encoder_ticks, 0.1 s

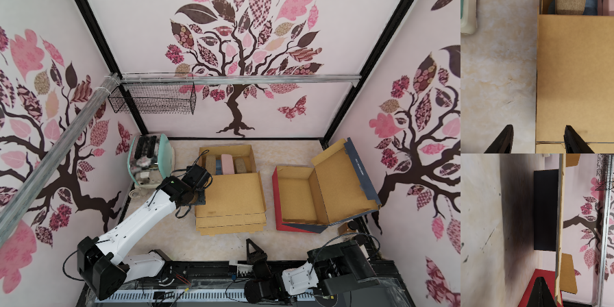R joints 102 96 18 32 76 -44, 106 -38 71, 91 38 -17, 17 4 98, 0. L joints -34 72 67 -65 -15 -38, 246 194 178, 41 5 -91, 12 -99 0, 48. Camera -102 31 887, 64 2 -77, 4 -100 0
3211,3141,2256,2416,2909,1551,0,1662,2872,2806,1306,1874,1618,48

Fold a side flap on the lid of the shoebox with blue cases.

3211,3141,2256,2416,2909,1551,0,1664,2874,2800,1313,1876,1622,47
